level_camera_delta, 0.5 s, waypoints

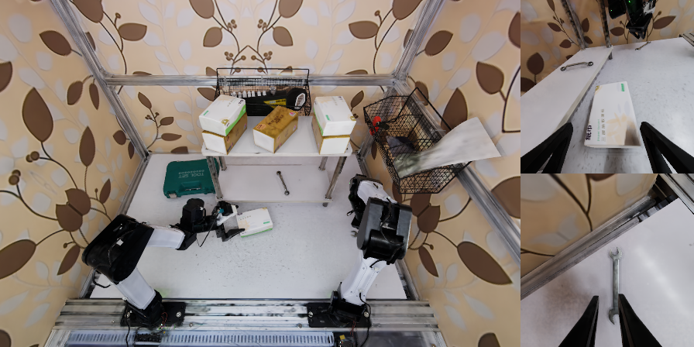R 409 831 411, 45 86 -25, -56 5 -83, 26. L -95 797 448, 87 34 35, 30 20 -93, 92. Camera 887, -1 76 65, 100 1 0

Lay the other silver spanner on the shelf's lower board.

R502501485491500498501 L500507495497502501501
